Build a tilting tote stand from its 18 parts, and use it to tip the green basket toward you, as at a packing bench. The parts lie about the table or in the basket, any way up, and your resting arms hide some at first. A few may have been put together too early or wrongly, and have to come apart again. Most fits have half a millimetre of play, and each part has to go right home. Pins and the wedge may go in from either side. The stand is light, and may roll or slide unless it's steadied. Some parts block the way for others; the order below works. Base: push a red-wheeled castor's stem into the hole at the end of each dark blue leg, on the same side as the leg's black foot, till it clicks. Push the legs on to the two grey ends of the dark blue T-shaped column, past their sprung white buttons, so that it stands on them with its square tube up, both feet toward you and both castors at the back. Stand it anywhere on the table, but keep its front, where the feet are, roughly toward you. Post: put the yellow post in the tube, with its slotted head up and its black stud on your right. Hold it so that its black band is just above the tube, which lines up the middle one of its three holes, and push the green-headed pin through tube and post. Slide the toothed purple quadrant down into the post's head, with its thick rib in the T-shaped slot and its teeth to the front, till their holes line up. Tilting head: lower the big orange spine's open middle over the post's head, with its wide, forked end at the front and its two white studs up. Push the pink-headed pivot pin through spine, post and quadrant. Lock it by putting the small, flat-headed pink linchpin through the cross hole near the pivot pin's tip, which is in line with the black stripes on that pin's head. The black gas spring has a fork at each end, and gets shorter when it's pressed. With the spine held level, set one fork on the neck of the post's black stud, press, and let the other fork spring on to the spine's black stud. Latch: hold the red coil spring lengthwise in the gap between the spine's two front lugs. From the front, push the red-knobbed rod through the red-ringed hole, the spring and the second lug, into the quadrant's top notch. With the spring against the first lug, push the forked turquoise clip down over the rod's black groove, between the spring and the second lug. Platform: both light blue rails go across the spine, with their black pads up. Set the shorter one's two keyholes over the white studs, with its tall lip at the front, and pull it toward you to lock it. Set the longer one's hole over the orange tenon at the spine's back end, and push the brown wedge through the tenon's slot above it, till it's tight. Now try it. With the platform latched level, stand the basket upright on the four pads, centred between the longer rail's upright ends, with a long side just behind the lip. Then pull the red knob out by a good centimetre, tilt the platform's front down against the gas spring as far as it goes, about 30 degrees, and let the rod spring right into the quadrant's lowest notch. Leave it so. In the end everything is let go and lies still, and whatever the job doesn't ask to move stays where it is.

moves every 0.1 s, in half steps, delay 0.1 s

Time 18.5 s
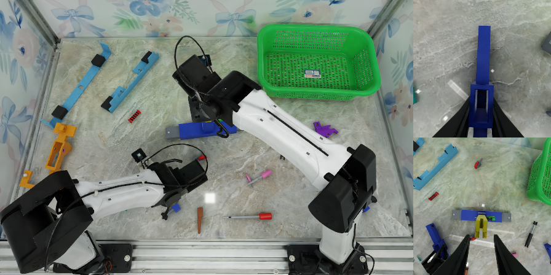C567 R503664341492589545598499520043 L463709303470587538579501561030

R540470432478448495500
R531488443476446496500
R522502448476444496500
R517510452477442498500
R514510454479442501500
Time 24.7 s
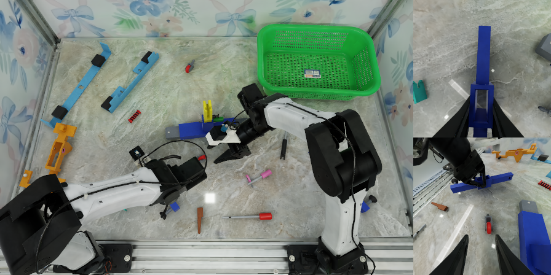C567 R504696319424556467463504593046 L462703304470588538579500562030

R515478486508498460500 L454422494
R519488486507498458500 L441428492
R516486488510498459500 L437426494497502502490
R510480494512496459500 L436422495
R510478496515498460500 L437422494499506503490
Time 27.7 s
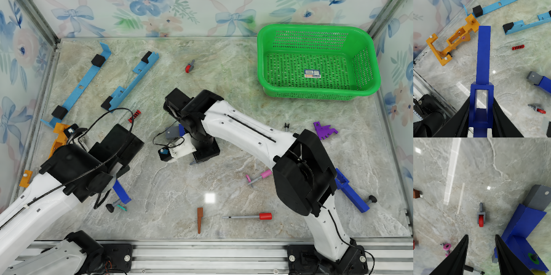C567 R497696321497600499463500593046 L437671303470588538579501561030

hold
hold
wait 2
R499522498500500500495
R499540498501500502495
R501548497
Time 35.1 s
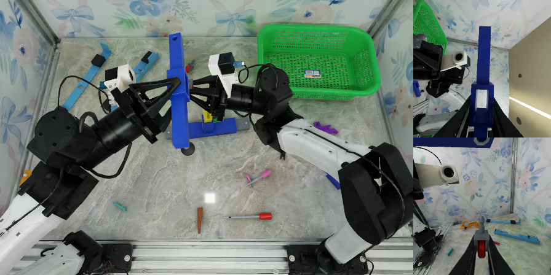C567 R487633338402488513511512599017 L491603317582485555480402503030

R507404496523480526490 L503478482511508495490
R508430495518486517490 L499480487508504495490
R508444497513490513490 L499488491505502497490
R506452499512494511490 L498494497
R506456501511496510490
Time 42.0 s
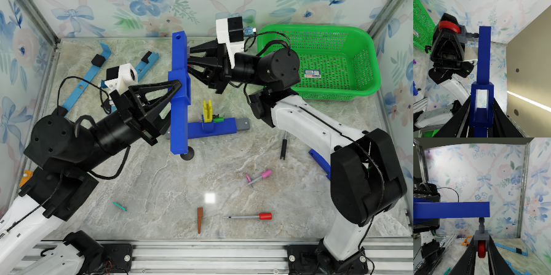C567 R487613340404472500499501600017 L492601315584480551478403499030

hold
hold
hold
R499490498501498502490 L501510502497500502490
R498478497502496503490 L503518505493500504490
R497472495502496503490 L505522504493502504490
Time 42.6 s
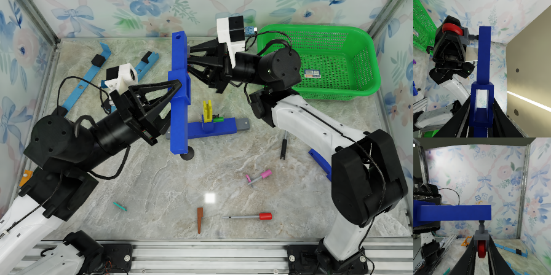C567 R487611339404472499499500600017 L492600314584480551477403498030

R495470496 L506530506490502506490
R496478498 L504530507490500506490
R494478499 L504532510488500507490
R496482498 L504534510488500507490
R497486499 L505534508487500506490
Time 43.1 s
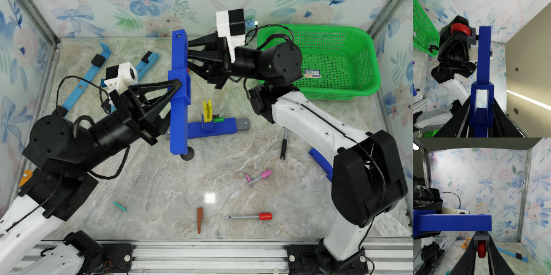C567 R486607339404471498498498600017 L492600314584479551477403498030

R499494498 L505532508487500506490
R497496499 L503526508490500504490
R497500499 L501518506493500504490
R498500501 L500514504495500503490
R499504503496500500490 L499510503497500502490
R499506503 L499504503498500501490
R499506503 L501504502
R499506503 L501504502
R499506503 L500504500
R499506503 L501504502
R499506503 L500504500
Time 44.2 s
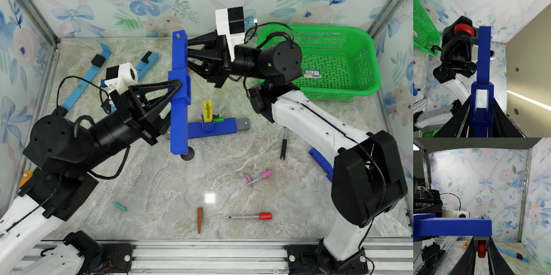C567 R486607339404471498498499600017 L492600314584480551478403498030

R500506504 L501504502
R500506504 L501504502
R499506503 L501506502
R499506506 L501506502
R499506506 L501506502
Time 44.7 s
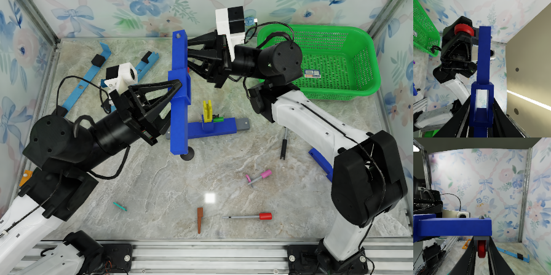C567 R486607339404471498497500600017 L492600314584480551478403498030

R499504506 L501506502
R500504504 L501506502
R499504506 L501504502
R498502501 L501504502
R496500498 L501504502
R499500498500500500514 L500504500
R499500498500500500514
R499498498500500500513
R497502495 L499492498
R497504495 L499492498
R497504495 L499492498
R497504495 L499492498
R497504495 L499492498
R497502495 L499492498
R498504497 L499492498
R498502497 L499492498
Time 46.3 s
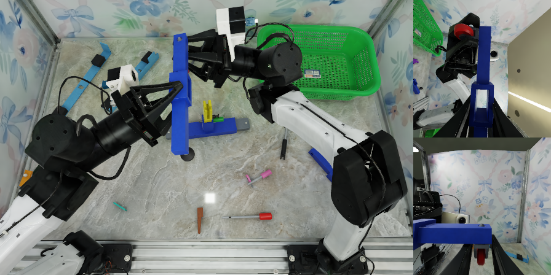C567 R486606339405470499498500600031 L492601314584482551479402500030

L499492498
L499492498
L499494498
hold
hold
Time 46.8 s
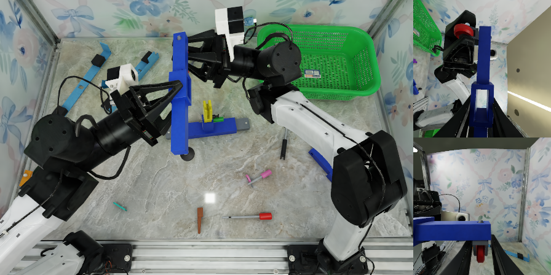C567 R486607340404470499498501600031 L492601314584481551478402499030

hold
hold
hold
hold
R532494501
R560490502
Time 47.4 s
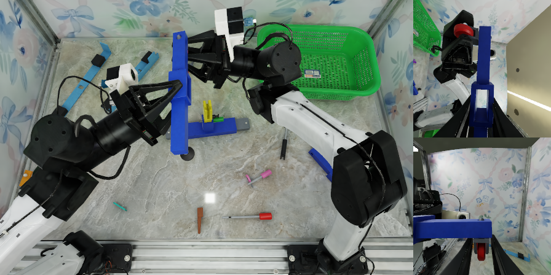C567 R486607339404471498497501600031 L492600314584481551478402499030

R558490499
R553494502488502500500
R538504497475502497500
R530516495459502495505
R527520502452504495505
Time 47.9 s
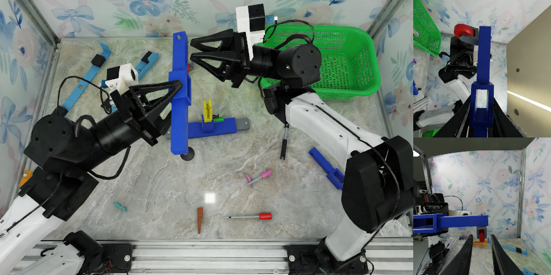C567 R495607338404472501498509600033 L492600314584481551478402499030

R525526510446506493506
R525532517442510494500
R524538523439512493505
R524540523437514494500
R524542523439516496505
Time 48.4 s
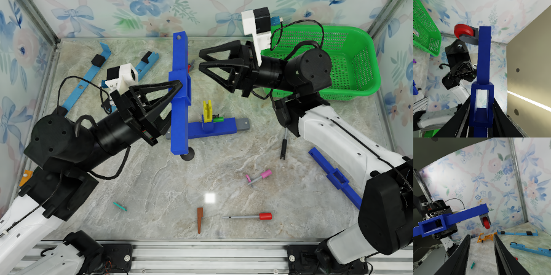C567 R499610336403479509501535594041 L492601314584481551478402499030

R524544523439516496500
R524544523440516495505
R524542523440516495500
R525544522442518494505
R526546519441518492500
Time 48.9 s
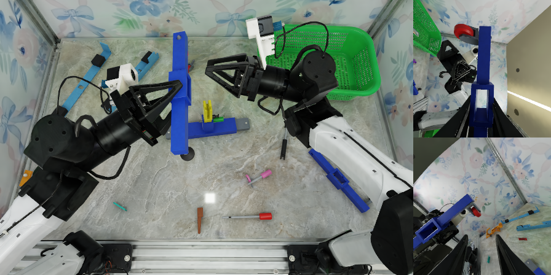C567 R502616337403488520508565576048 L492601314584481551478402499030

R525548517441520492505
R525550517441520492500
R525552517441520492505
R527554516441520492500
R527554516441520492505
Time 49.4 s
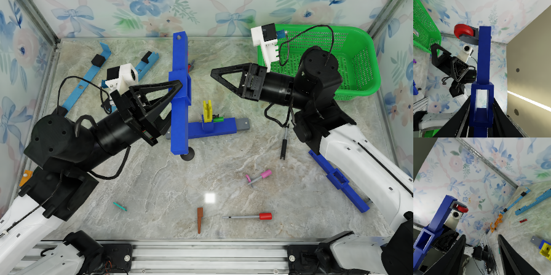C567 R505622337405502530517585549055 L492601314584481551478402499030

R528550515443522491500
R527548514444522493505
R529540513445522492500
R529532513448522492505
R529526513451524493500
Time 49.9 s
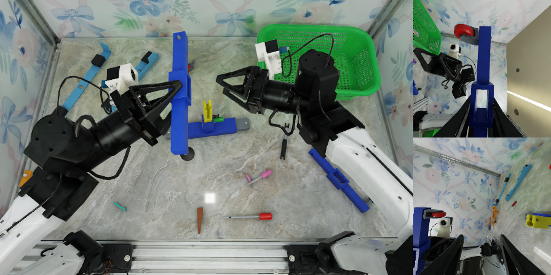C567 R509632337409520536526595514063 L492601314584481551478402499030

R528526511453524492505
R527530509451524490500
R528530511451524490505
R528532511451524490500
R528538511450526489500
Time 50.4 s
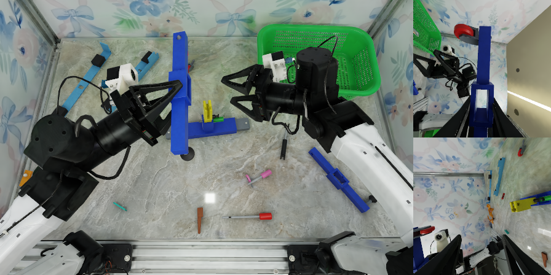C567 R513637337415537538532593481070 L492601314584481551478402499030

R526546512448526488500
R523552514447526486500
R521554515447526486500
R522554512447526483500
R522552512447526483500
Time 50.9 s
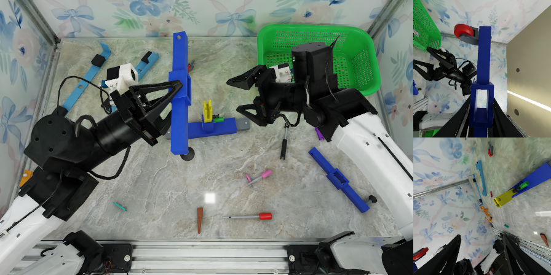C567 R517643337423554535534580451071 L492601314584481551478402499030

R521552511449526482500
R520554509449526482500
R524564508448528481500
R526572512448528481500
R526588515452528480500
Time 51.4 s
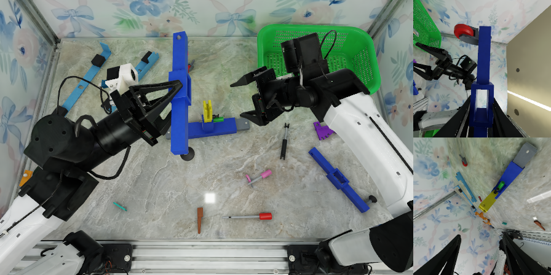C567 R519651338434570526532558425071 L492601314584481551478402499030

R523600518455526481500
R522594520463522483500
R516594525466520483500
R512594530468520482500
R508590532471520483500
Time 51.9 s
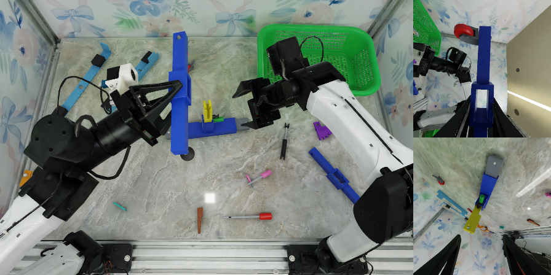C567 R522669340445582513527532409071 L492601314584481551478402499030

R507594533469520481500
R507592531471520480500
R506588529472520482500
R509566518479516485500
R508558514482514486500
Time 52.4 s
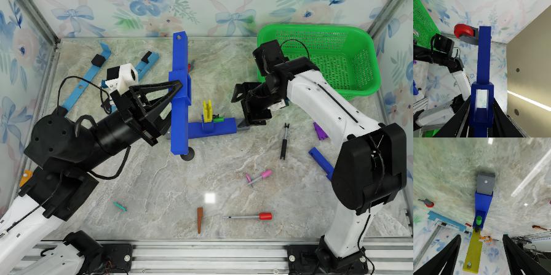C567 R522684346453588505519515403071 L492601314584481551478402499030

R506552513483512487500
R504554514483510487500
R505556508483508487500
R507550503484508489500
R506542501486508490500
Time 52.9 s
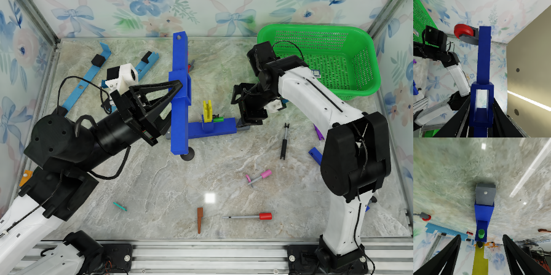C567 R522690348457590502516509402071 L492601314584481551478402499030

R506540501486506490500
R505540504486506490500
R507542503485506491500
R506542499486506490500
R507536496487504491500
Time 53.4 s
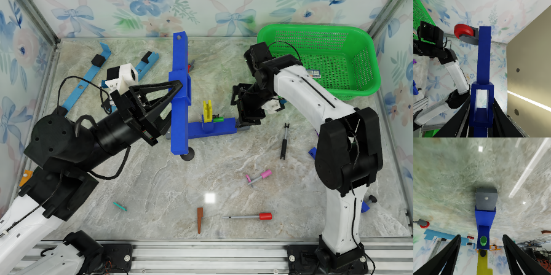C567 R522694350459591499513505401071 L492601314584481551478402499030

R507528496490504492500
R507524496491502494500
R507524496491502494500
R507524496491502494500
R507524496491502494500
R506522494492502495500
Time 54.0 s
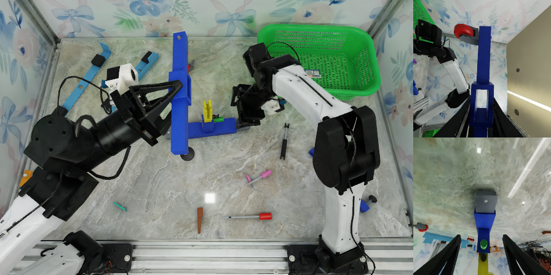C567 R522695350461592498513503401071 L492601314584481551478402499030

R504516495493502497500
R503506498
hold
hold
hold
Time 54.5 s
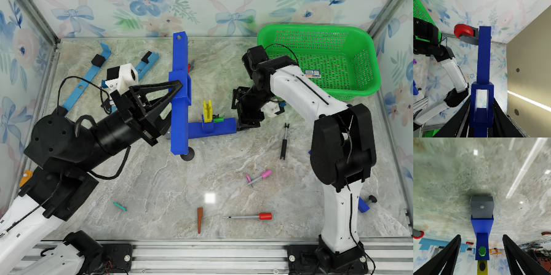C567 R522697349462592495512500401071 L492601314584481551478402499030

hold
R493522500
R488540500
R487546499
R485552495
R485544495
R485538498
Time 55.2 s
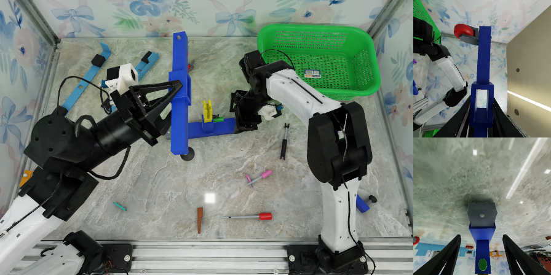C567 R521703349462593495511499401071 L492601314584481551478402499030

R489534497
R492526498
R493524497
R492524495
R491528494
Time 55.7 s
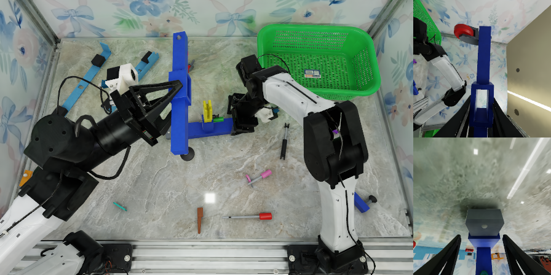C567 R519706349462592496511500401071 L492601314584481551478402499030

R490530492
R493526493
R496520493
R499514494
R499512494
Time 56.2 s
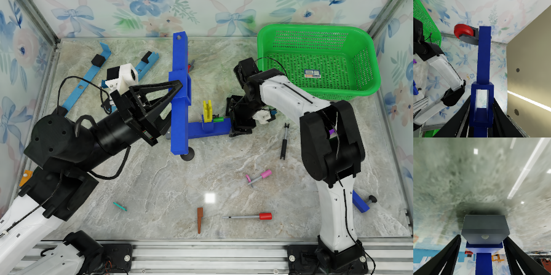C567 R518709349462592496511500401071 L492601314584481551478402499030

R500512493
R499510494
R498506497
R499504498
hold
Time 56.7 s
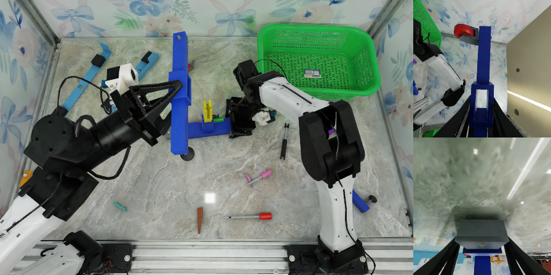C567 R518710348462592495512500401071 L492601314584481551478402499030

hold
R499502498500500500460
R500502500500500500460
R500502500500500500460
R502502499499500498460
R503502501499500498460
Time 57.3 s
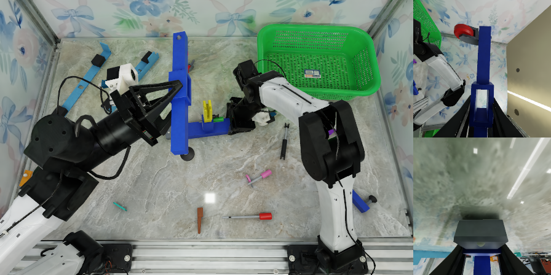C567 R518710348462592495512500401046 L492601314584481551478402499030

R501502502502500499460
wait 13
R503478498 L489528512502494511490
R506456499 L479554523504490521490
R504442500 L476568526503488527490
R511416495499500503490 L476578529503490531490
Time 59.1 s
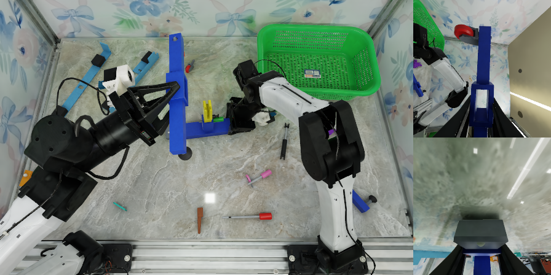C567 R518710348462592495512500401046 L490604316583484554483402497030

R517390489500500507490 L478582525502492534490
R518376487500500514490 L477580524504494533490
R519356481503498524490 L479582523502496534490
R518336484508498535490 L479584523503496536490
R501346494512498538490 L486560516503500527490
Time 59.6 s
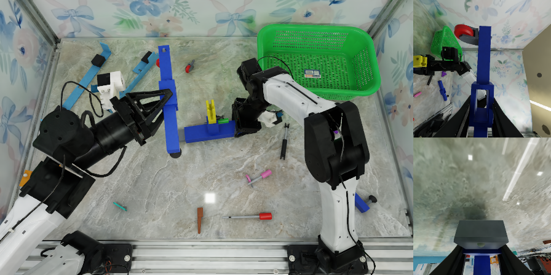C567 R525705344467594490510493401046 L483620322580501560505400496030

R490340492514496545490 L485564517501500525490
R482336486514494553490 L485574521500500526490
R473354484513494551490 L488564519499500522490
R474344476512492554490 L488574522496500524490
R478340480513494555490 L488570522498502523490
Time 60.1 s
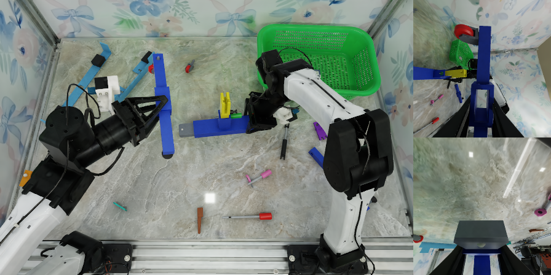C567 R530694342462592492509495401046 L480630325578511562518402496030

R474356485514494553490 L490554518497502518490
R472366489514494548490 L494544513497502514490
R468368487515494550490 L504534507499504510490
R469366484515494550490 L509532506498504508490
R471360483516494552490 L511534510498504508490
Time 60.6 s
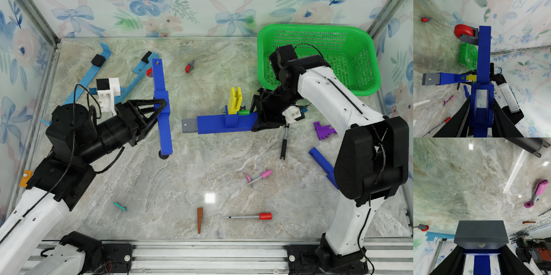C567 R533687340455589492509495401046 L478638328576519562527404496030

R472358485517494550490 L513528509497502507490
R470362486517494550490 L510522508
R467372485515494547490 L510518508500500504490
R465376486515494547490 L508518509
R465378486515494547490 L508518509
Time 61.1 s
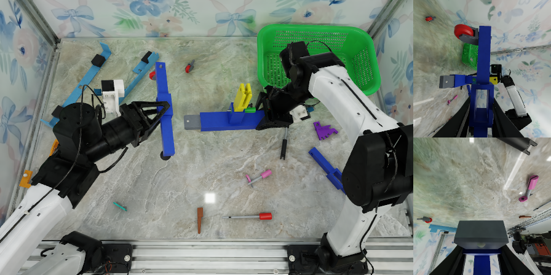C567 R535681338450586493509497400046 L479642328576522561530405498030

R467376488515494547490 L508516509500500504490
R468376487515496547490 L508512509
R465380489516496544490 L506508510
R463384490518496543490 L505504508
R461388491517494542490 L504502507
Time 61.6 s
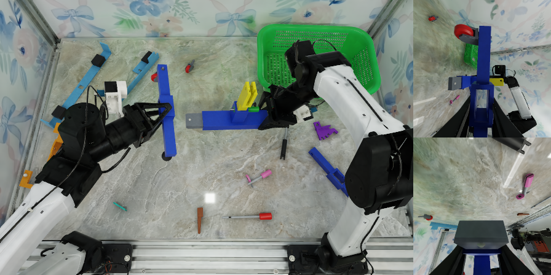C567 R536678338448585493509497400046 L480644329575524561531405498030

R460390492517494542490 L504500507
R461392494517494542490 L504500507
R461392494517496542490 L504500507
R462396496515496540490 L503498505
R462410496512496538490 L501494502
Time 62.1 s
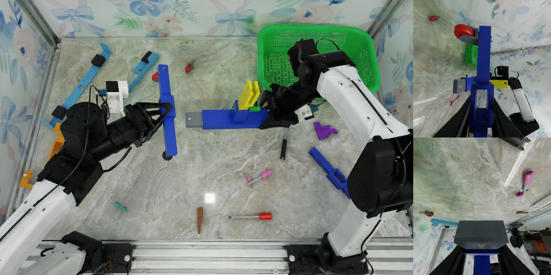C567 R536675337445584495509500400046 L480644329575524561532405499030

R463432497507496533490 L501494502
R466460498501496528490 L500496500
R474482495497496521490
R480490498496498517490
R483492499497498514490
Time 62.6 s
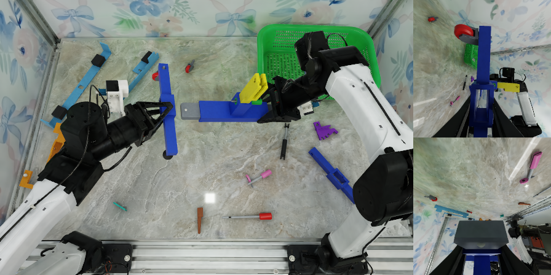C567 R533665337436577498510506401046 L480644330575524561532405498030

R488496500496498509490
R492500503
R497504502
R499508503
R499510503
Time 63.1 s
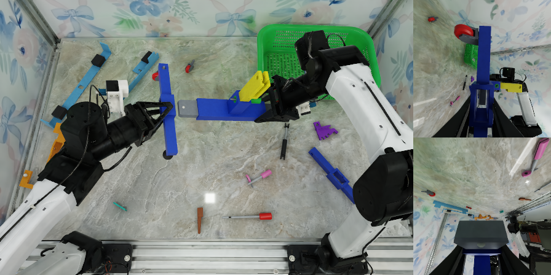C567 R531663336433574498511507401046 L480644330575524561532405498030

R501510502
R501508502
hold
hold
hold
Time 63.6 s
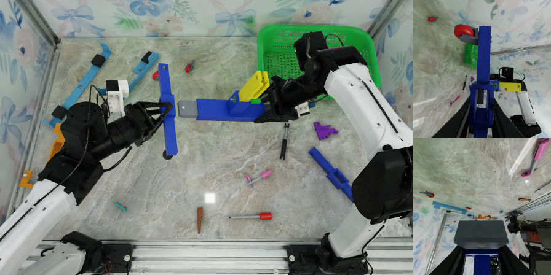C567 R531664336433574496511505401046 L480644330575524561532405498030

L502500499
L503502498
L503502498
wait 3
L504502500
L510504501
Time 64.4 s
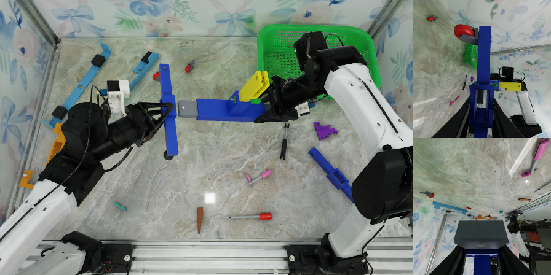C567 R531664336433574496511505401046 L481644329575524561532405497030

L510506501
L509508504
L508510505
L508512505
L510514505
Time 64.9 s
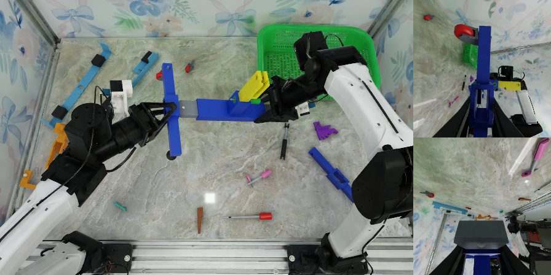C567 R531664336433574496511505401046 L483644329576523561532405496030

L510514505
L509512506
L505512504
L504512502
L503512501
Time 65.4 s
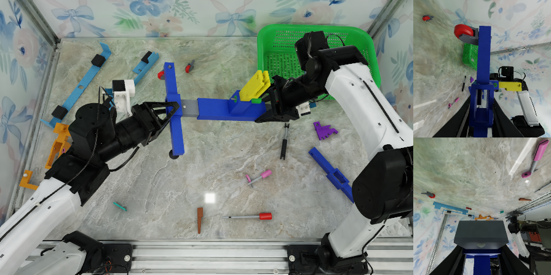C567 R532664337433574497510505401046 L484644330575523562532405495030

L503512501
L503512501
L503510501
L502508499
L501506497
